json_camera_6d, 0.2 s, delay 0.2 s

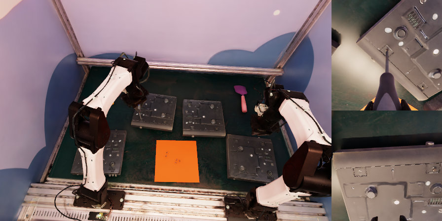R 392 95 792, -1 55 84, 98 16 -9, 20. L -127 -19 832, 2 54 84, 75 -56 35, 26. Camera 851, 2 -55 -84
{"right": {"position": [0.392, 0.095, 0.792], "rotation": [0.180, -0.822, 0.541, 0.984, 0.158, -0.088], "gripper": 0.020}, "left": {"position": [-0.127, -0.019, 0.832], "rotation": [-0.661, -0.626, 0.413, 0.750, -0.564, 0.345], "gripper": 0.026}}

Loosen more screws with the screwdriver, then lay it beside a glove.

{"right": {"position": [0.392, 0.095, 0.792], "rotation": [0.179, -0.822, 0.540, 0.984, 0.157, -0.087], "gripper": 0.020}, "left": {"position": [-0.125, -0.023, 0.826], "rotation": [-0.909, -0.348, 0.230, 0.417, -0.775, 0.475], "gripper": 0.000}}
